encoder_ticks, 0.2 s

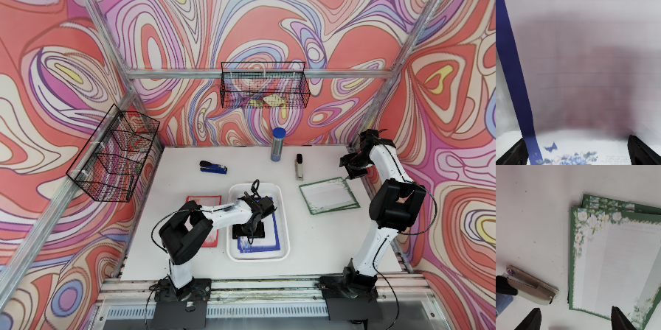R joints -13 116 105 -66 -9 61, 438 -383 143, 28 10 -96, -92 -27 -30, 59. L joints -52 105 65 -52 -3 -53, 194 63 24, 2 4 -100, 3 -100 -4, 82. Camera -123 64 882, 64 0 -77, -1 -100 0
1897,3363,3243,1301,1941,2742,59,1453,3239,2786,1461,2017,1441,82

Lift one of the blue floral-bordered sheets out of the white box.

1947,3270,3178,1331,1967,2779,59,1433,3292,2840,1396,1990,1419,74
